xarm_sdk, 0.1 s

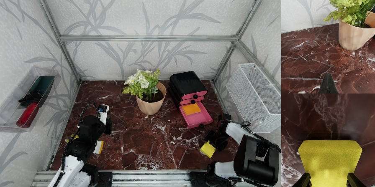R 177 -364 24, -1 1 -100, -73 -69 0, 53. L 264 224 208, 86 -27 -43, -30 -95 1, 0. Camera -131 57 882, 64 0 -77, 0 -100 0
right.set_servo_cartesian([176.5, -363.9, 23.8, 179.9, 1.0, -46.6])
right.set_gripper_position(477)
left.set_servo_cartesian([263.6, 224.1, 207.7, 179.1, -64.3, -16.7])
left.set_gripper_position(0)

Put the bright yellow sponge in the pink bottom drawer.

right.set_servo_cartesian([206.3, -358.9, 76.9, 180.6, 0.2, -52.9])
right.set_gripper_position(448)
left.set_servo_cartesian([263.6, 224.0, 207.7, 179.1, -64.3, -16.7])
